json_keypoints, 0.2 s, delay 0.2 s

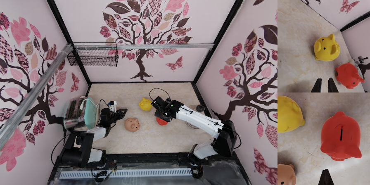R 256 -106 166, 40 0 -92, -40 -90 -17, 0. L 321 154 132, 69 -67 -28, -25 -58 78, 9. Camera -135 62 883, 65 -1 -76, -2 -100 0
{"right": {"points": [207.7, -105.5, 275.5, 260.0, -96.6, 167.4, 252.1, -114.6, 163.9]}, "left": {"points": [239.1, 234.4, 165.5, 317.8, 145.5, 143.0, 324.9, 162.0, 120.7]}}

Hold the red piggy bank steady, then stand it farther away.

{"right": {"points": [205.2, -93.3, 271.7, 251.7, -109.2, 161.8, 241.8, -126.6, 161.9]}, "left": {"points": [239.1, 234.4, 165.6, 317.9, 145.8, 142.6, 324.7, 161.7, 121.0]}}
